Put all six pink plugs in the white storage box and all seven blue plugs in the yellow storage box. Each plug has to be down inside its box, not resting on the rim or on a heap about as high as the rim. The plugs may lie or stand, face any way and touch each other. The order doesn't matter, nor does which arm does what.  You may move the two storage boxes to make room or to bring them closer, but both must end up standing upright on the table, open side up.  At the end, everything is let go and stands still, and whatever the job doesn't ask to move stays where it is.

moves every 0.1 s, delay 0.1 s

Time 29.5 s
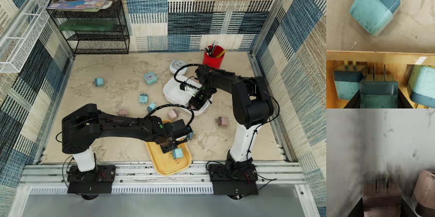C559 R533712374470595501557517581041 L503710326518595524537516408041

L501496500
L502496500
L502496501
L503496501
L503496501
L503496501
L502496502
L502496502
L502496501
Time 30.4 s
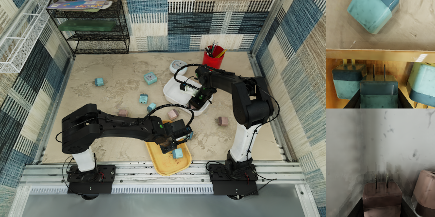C559 R533712374470595501557517581041 L503710326518596523537516408041

L502497501
L502499501
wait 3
R500498500500500499514 L502498501501500499514
R500496500500500499512 L502496501501500499512
R502482493497500498512 L494481501500499501511
